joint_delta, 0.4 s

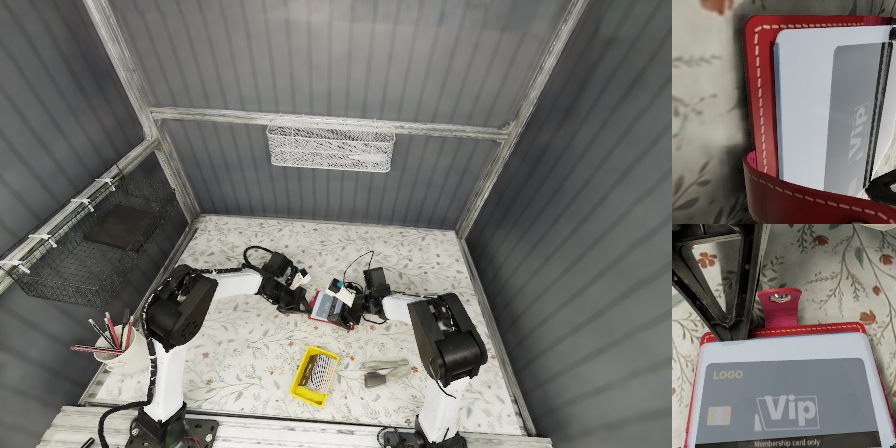R joints 19 108 53 0 -40 -43, 349 -71 29, 20 75 -63, 96 -27 -1, 84. L joints -25 120 73 -22 44 -22, 338 16 15, -8 -73 -68, -17 -66 73, 0. Camera -78 -69 843, 70 1 -71, 5 -100 3

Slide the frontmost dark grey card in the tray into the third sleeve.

R512514506513511509497 L498506502493482499500
